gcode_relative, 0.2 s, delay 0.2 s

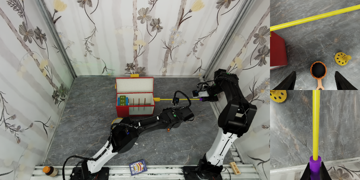R 413 -402 137, 16 11 -98, 99 1 16, 15. L 314 -165 111, 65 -15 -74, -26 -97 -3, 72. Camera -123 75 891, 63 -2 -77, -1 -100 1

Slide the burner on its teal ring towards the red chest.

T1 G91 G1 X0.0 Y0.0 Z0.0 A0.0 B0.0 C0.0 S0.6
T2 G91 G1 X-0.3 Y-2.2 Z-6.7 A-0.1 B0.1 C-0.1 S72.4
